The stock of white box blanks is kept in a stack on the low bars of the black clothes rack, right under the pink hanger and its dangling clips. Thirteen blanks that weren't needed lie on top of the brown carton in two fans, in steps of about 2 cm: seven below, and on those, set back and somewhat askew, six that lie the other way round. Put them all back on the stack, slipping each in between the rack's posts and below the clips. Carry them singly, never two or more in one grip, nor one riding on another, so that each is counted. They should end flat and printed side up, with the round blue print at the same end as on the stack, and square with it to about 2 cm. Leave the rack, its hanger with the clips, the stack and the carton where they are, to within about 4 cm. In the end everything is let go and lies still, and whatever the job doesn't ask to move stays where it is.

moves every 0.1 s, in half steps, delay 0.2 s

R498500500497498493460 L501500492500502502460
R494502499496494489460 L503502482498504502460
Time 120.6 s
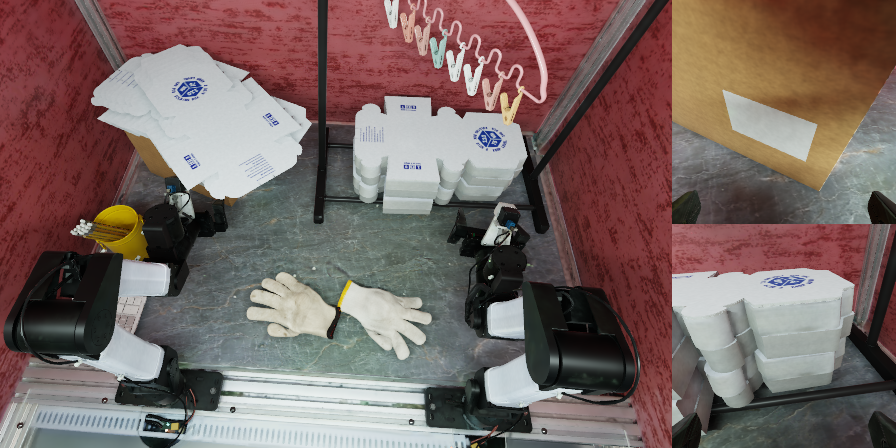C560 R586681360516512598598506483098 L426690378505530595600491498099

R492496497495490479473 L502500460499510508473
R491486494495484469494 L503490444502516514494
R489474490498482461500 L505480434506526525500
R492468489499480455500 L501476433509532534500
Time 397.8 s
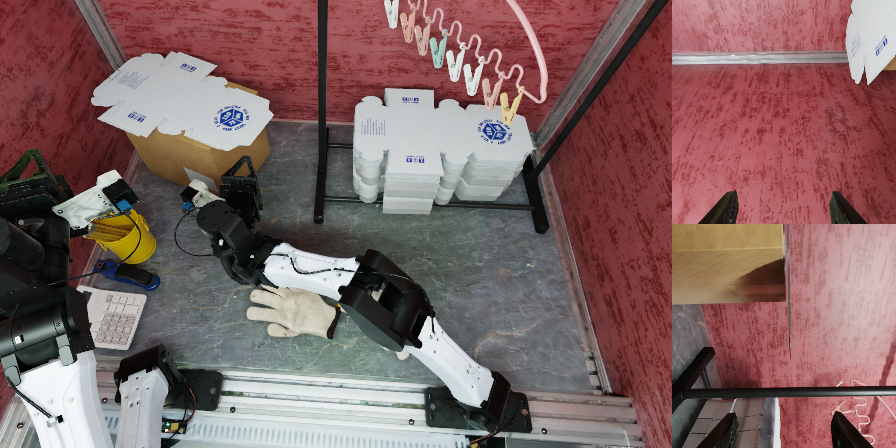C560 R460657376508501600503400500053 L399610340474500597501600500054

R503506555
R509508548
R514506551
R511506546
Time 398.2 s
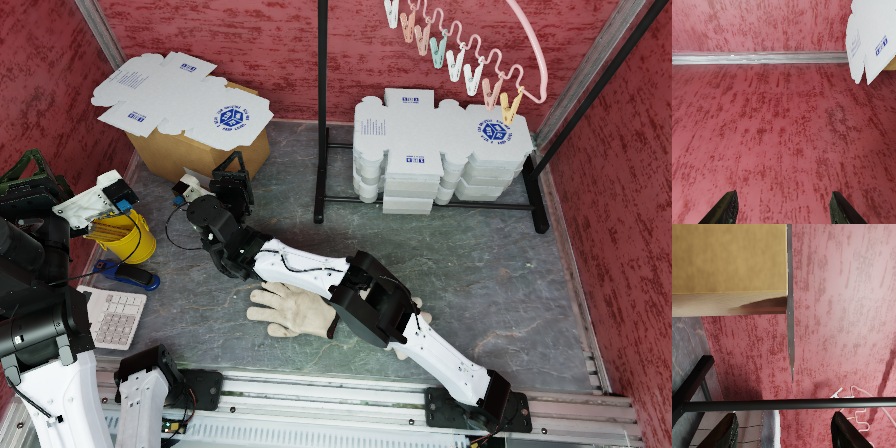C560 R458657381510500600504400500053 L399610340474500597501600500054

R504504537
R503504533500498498500
R503504531
R503506529
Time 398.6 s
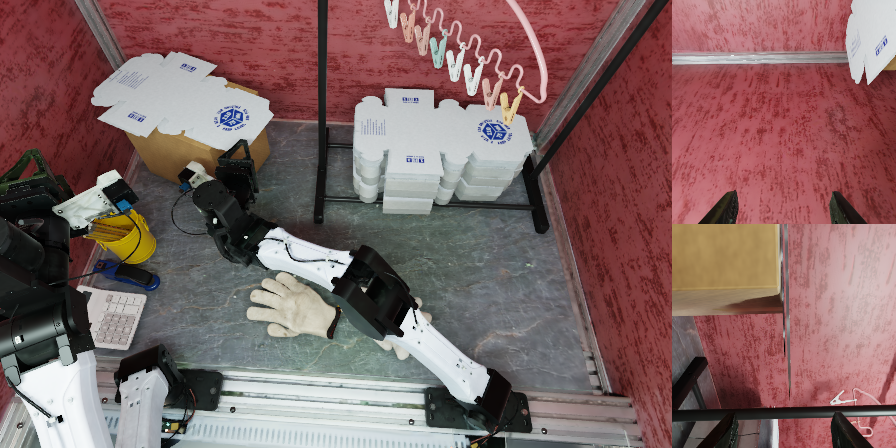C560 R460656387511500599503400500053 L399610340474500597501600500054

R504496523
R503486517
R502488512
R502494511
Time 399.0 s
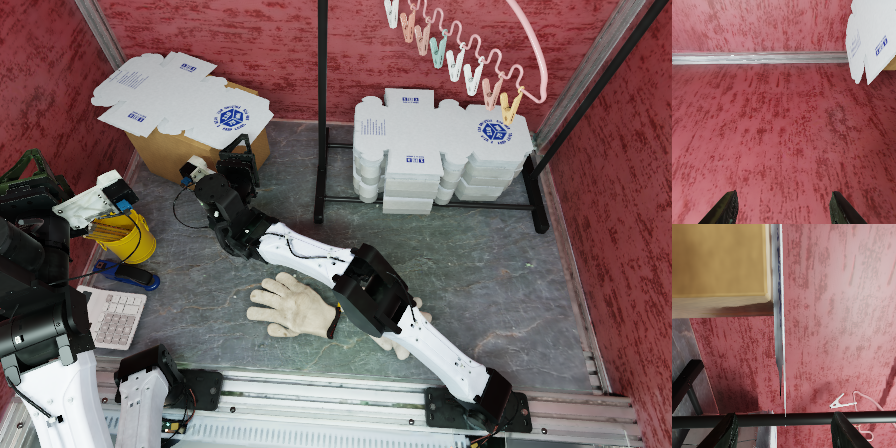C560 R460654389511500599503400499053 L399610340474500597501600500054

R502506511
R502508511
R503506509
R503506509
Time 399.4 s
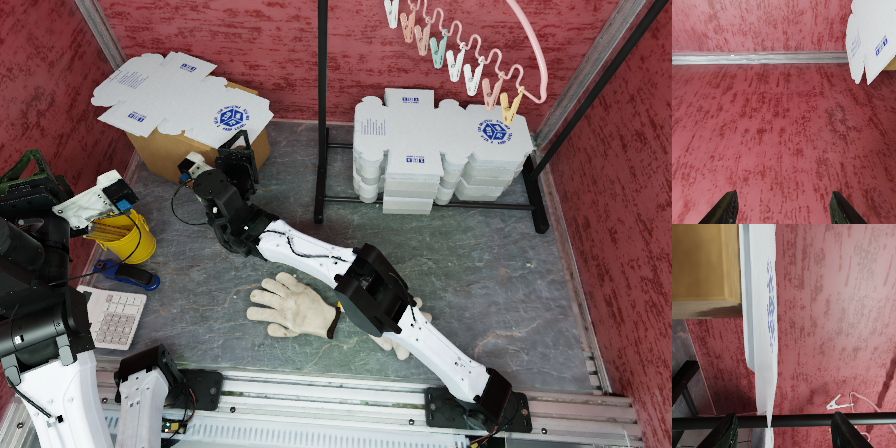C560 R460653389511500599503400500053 L399610340474500597501600500054

R503506509
R503506507
R501504504
hold
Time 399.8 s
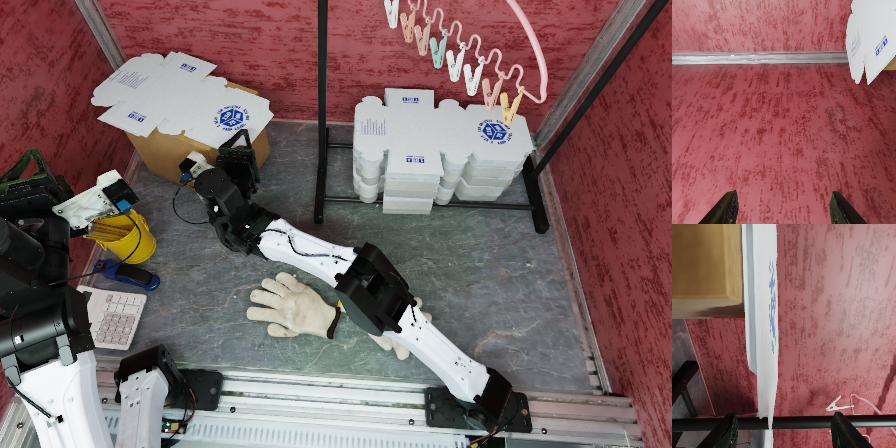C560 R460653391510500599502400500053 L399610340474500597501600500054

hold
hold
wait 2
R498500498502500502460
R498500498502500502460
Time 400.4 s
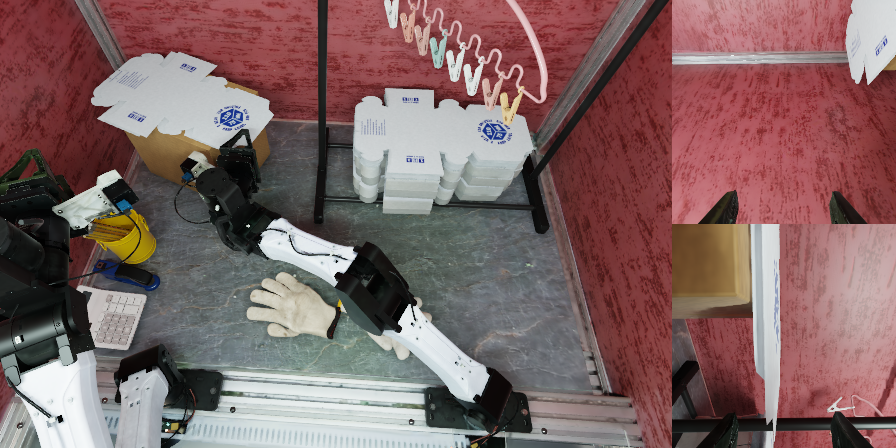C560 R460653391510500599502400500053 L399610340474500597501600500054

R498500498502500502465
R498502498500500502486
hold
hold
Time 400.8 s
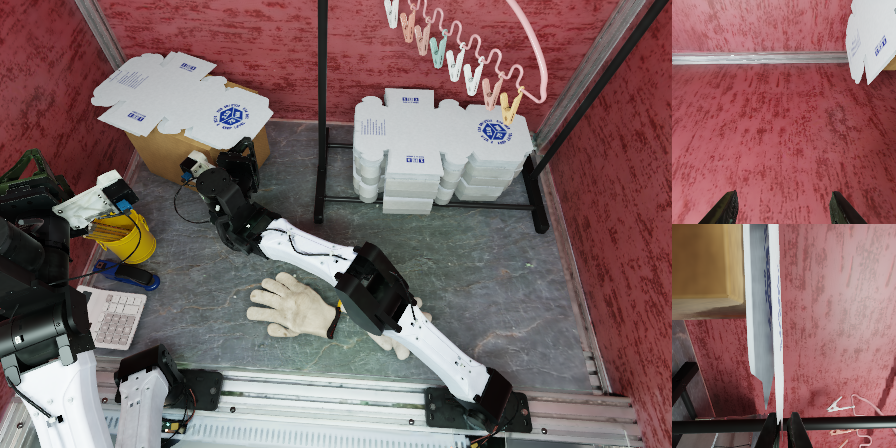C560 R460653391510500599503400499001 L399610340474500597501600500054

hold
hold
hold
hold
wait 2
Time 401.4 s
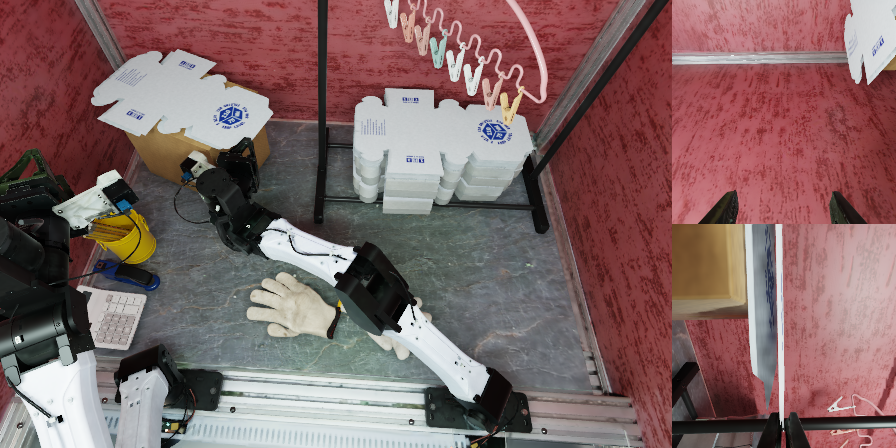C560 R460653391510500599503400499001 L399610340474500597501600500054

hold
hold
hold
hold
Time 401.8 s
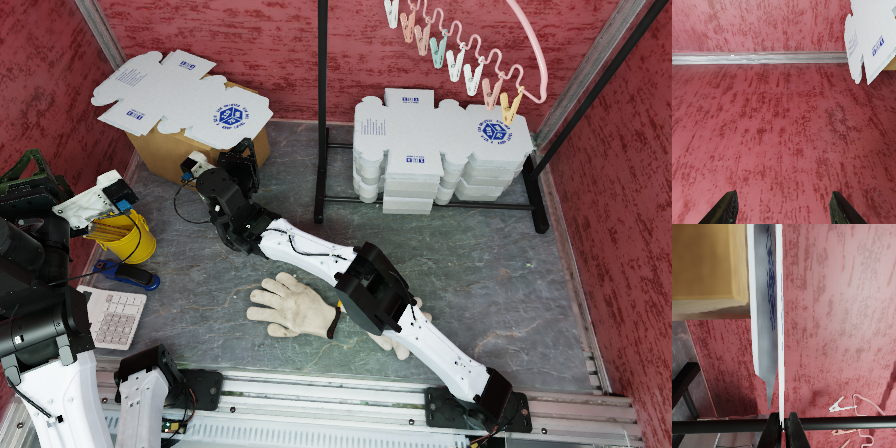C560 R460654391510500599503400500001 L399610340474500597501600500054

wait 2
R502492500500500498499
R502486500
R501462496
R500438490502502500499
R501414480505500507499
R506402473507500509499
R511416459507496509499
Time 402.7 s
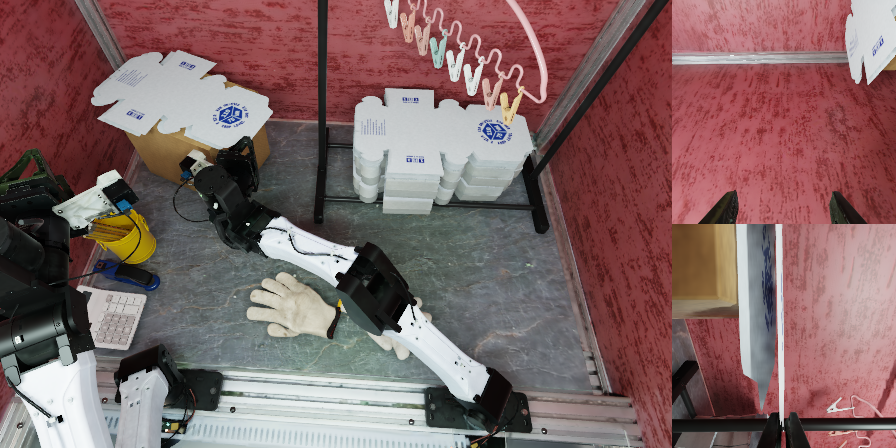C560 R460650391510500599504400500001 L399610340474500597501600500054

R518406448508494511499
R534398443510492514499
R543392444513490520499
R555402448513486520499
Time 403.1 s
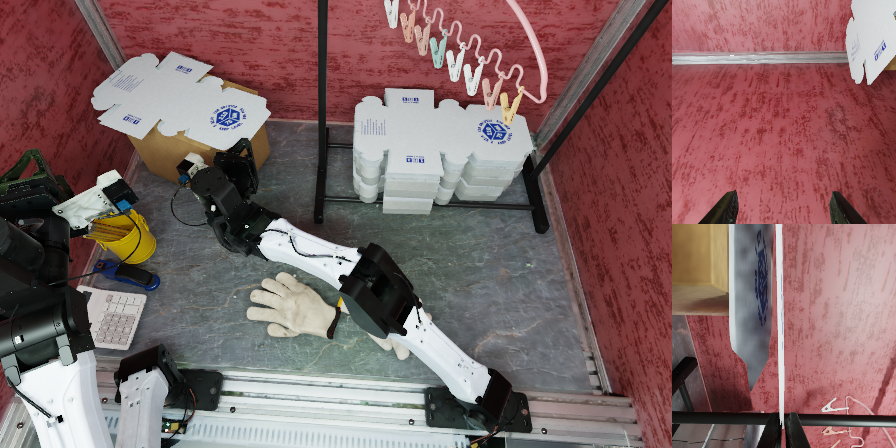C560 R461649386508502600500400502001 L399610340474500597501600500054

R558414453513484518499
R564426454511482518499
R568430456511480518499
R574434457512480516499
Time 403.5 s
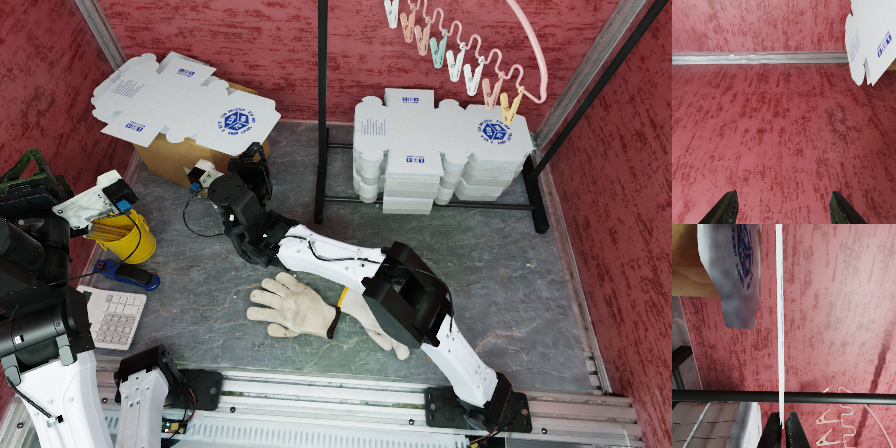C560 R469645379502502600500400502001 L399610340474500597501600500054

R577432462512480516499
R582434467512482516499
R582438467512482516499
R580444466510480514499
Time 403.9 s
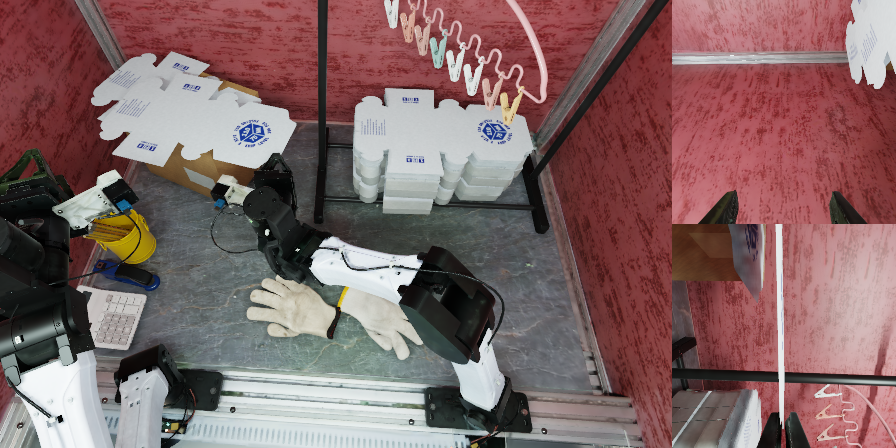C560 R481644372493503600500400503001 L399610340474500597501600500054

R578448466510480514499
R578450466510480512499
R576452466510480512499
R576456466510480512499
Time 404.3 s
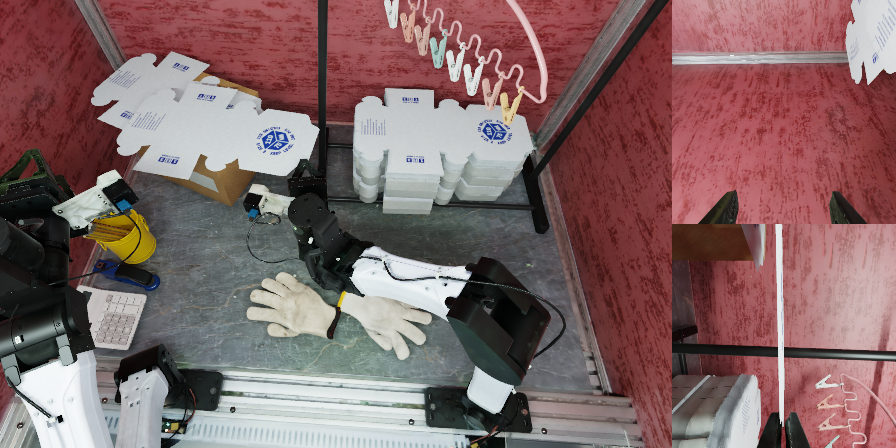C560 R494644368485504599500400504001 L399610340474500597501600500054

R574458465509480509499
R574462465509480509499
R572464467509480508499
R572470467507478507499
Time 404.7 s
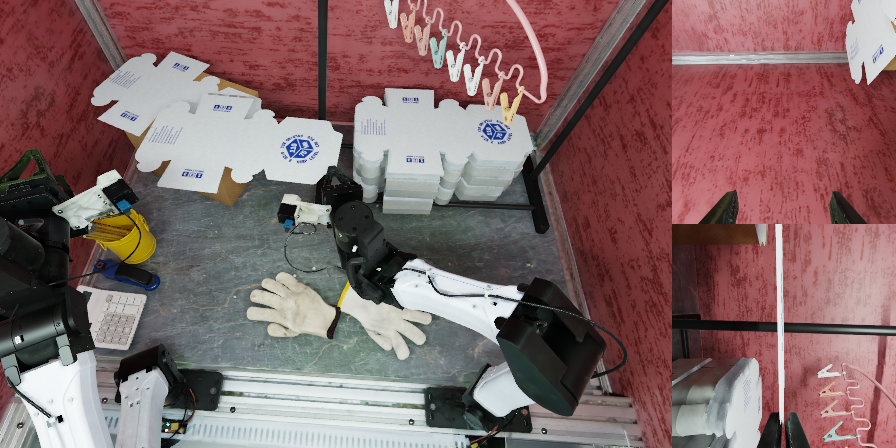C560 R508644364478505597501400505001 L399610340474500597501600500054

R572474467507478505499
R570478465506478503499
R569482464504478503499
R565486464504478501499
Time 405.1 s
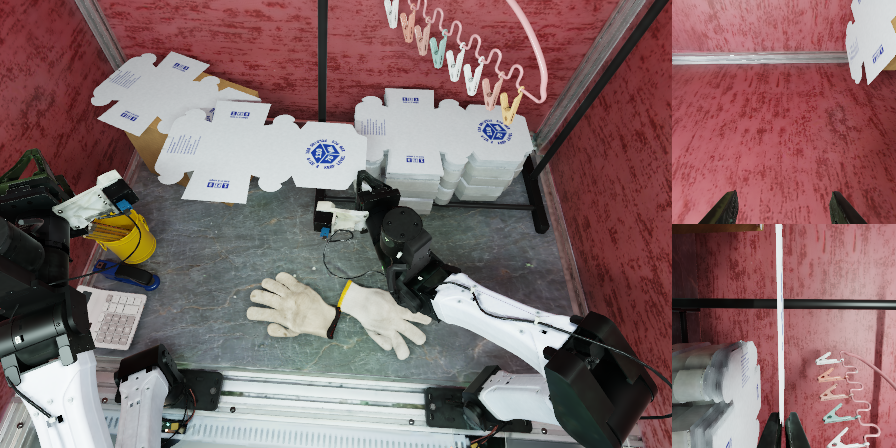C560 R521643361472504596502400504001 L399610340474500597501600500054

R565492464504478501499
R564494466504478499499
R562496467502478498499
R562492469504478499499
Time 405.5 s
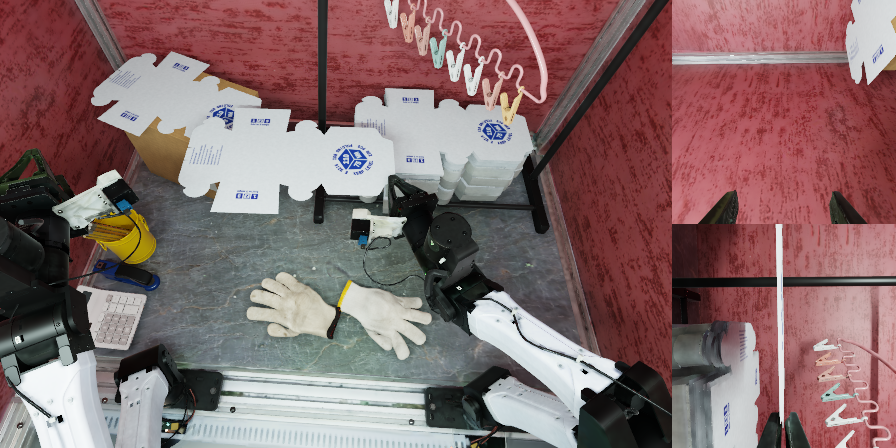C560 R535642357466503594503400504001 L399610340474500597501600500054

R560492469504478499499
R559494471505480497499
R559494473505480497499
R558494479507482495499
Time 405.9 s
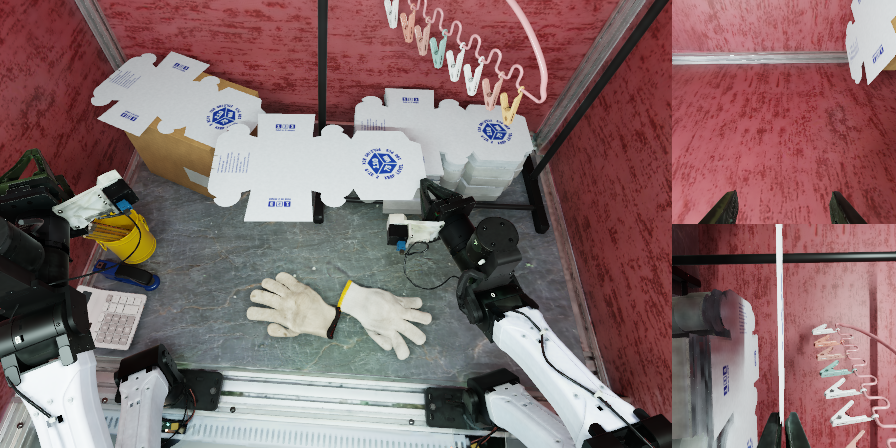C560 R549642356463502593504400504001 L399610340474500597501600500054

R559494483507482495499
R561494487507484495499
R562492494509486493499
R561490502509488493499
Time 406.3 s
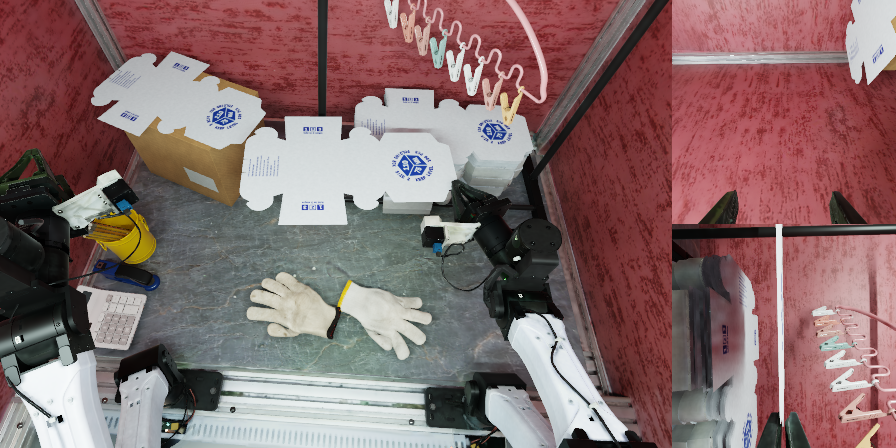C560 R564643356462503593504400504001 L399610340474500597501600500054

R560484508509488491499
R561474512511490492499
R562466518514492490499
R563466522516494488499
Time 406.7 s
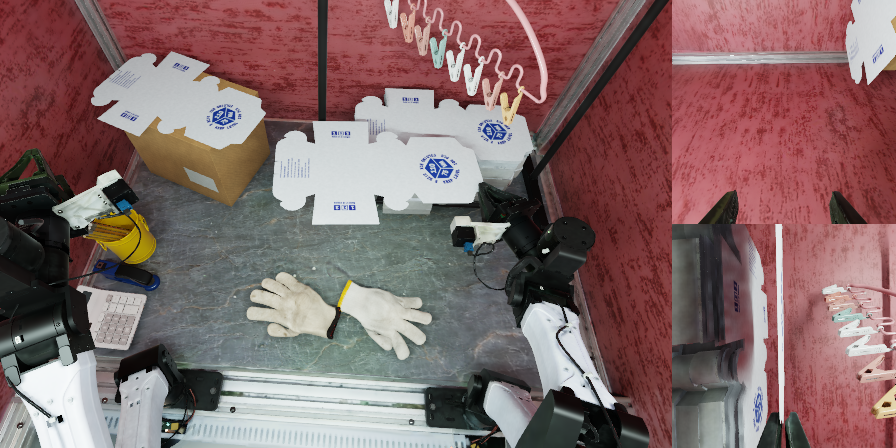C560 R578647358462506593505400508001 L399610340474500597501600500054

R563470526514496490499
R564474532512498490499
R565474537510500489499
R564474541510500489499
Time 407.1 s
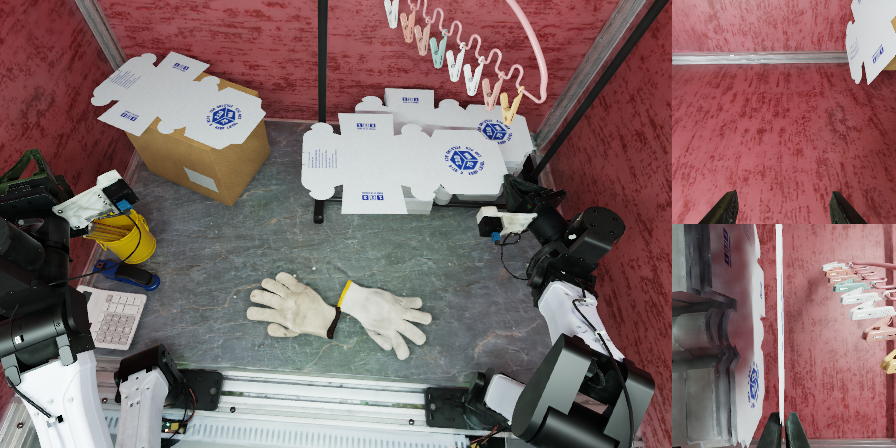C560 R590647364464505593505400507001 L399610340474500597501600500054

R564478545508502489499
R561482546506502491499
R559486552506504491499
R558490554504504490499
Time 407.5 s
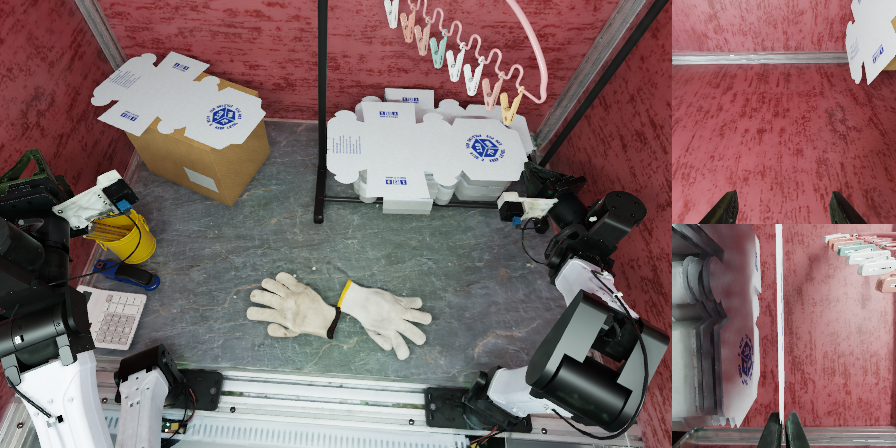C560 R601647372466505594504400507001 L399610340474500597501600500054

R553496561502504490499
R549496563499504492499
R533496544499504494499
R524500540497504493499
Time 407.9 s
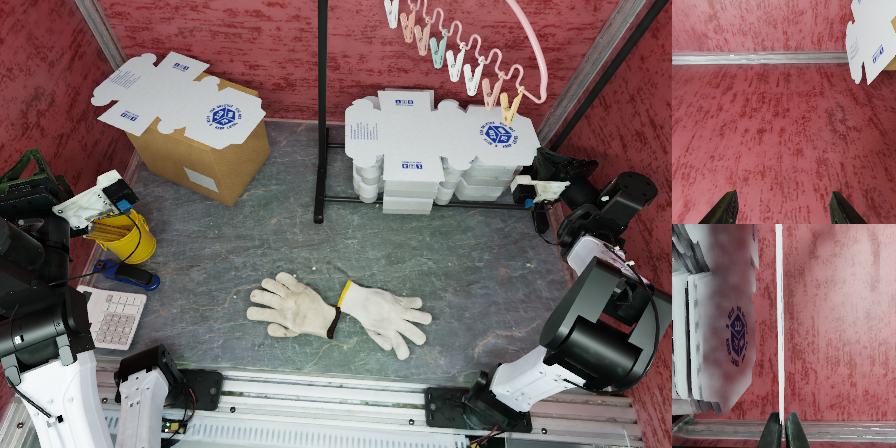C560 R610647382467506594502400507001 L399610340474500597501600500054

R516502539497504493499
R517502545497504493499
R512506540495502493499
R505508533495502493499
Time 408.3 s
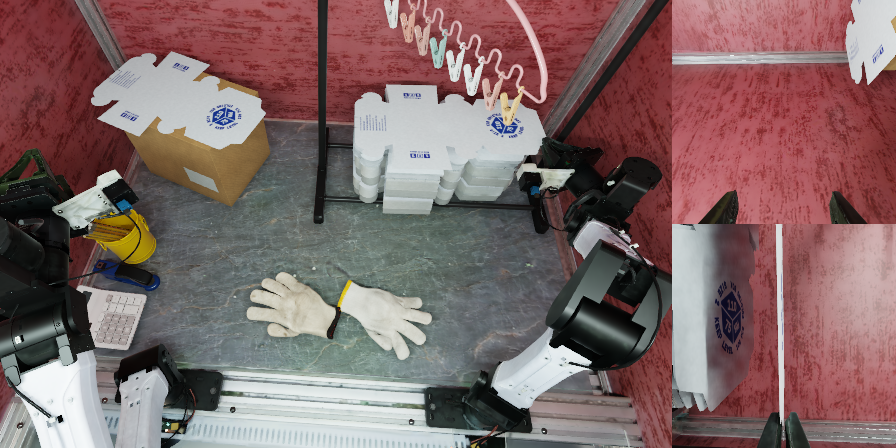C560 R614648388468507594501400508001 L399610340474500597501600500054

R504504527495502493499
R502504523497502493499
R501500518
R501502516497502495499
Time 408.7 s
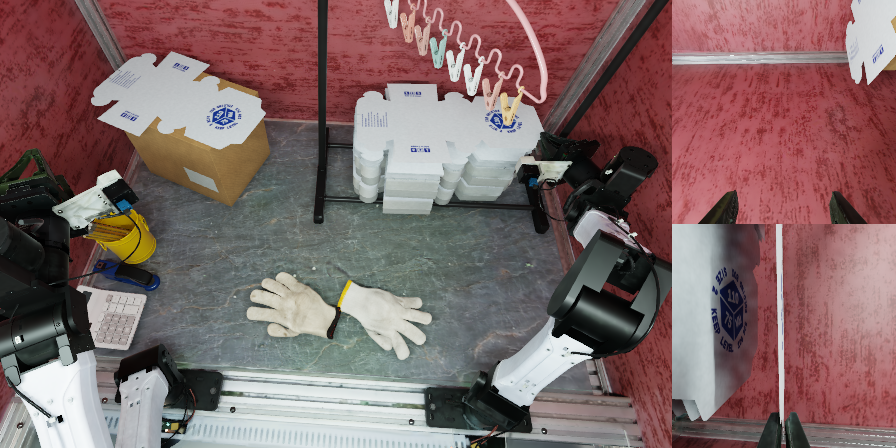C560 R615650393468510594500401511001 L399610340474500597501600500054

R501502516497502495499
R501502518497500493499
R501502516497500493499
R500500512499500494499
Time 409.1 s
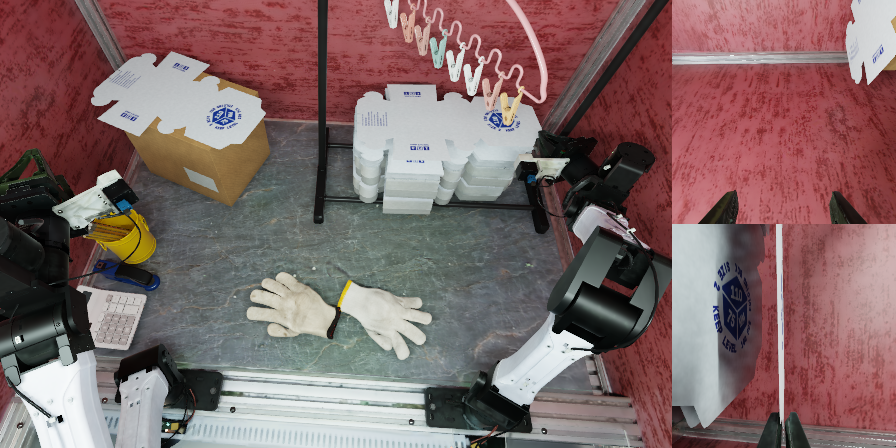C560 R615651395468512594500401513001 L399610340474500597501600500054

R499496506
R497494504
R497494504
R499492504
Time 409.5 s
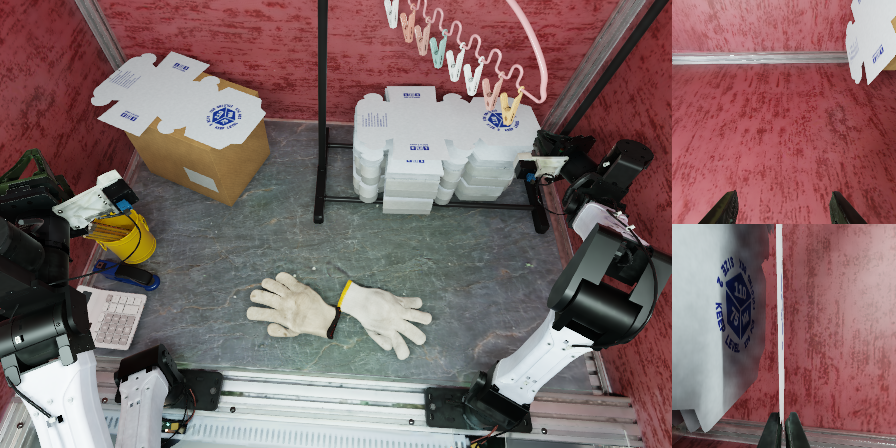C560 R615652396468514594499401514001 L399610340474500597501600500054

R499492504
R500492502
R500496500
hold
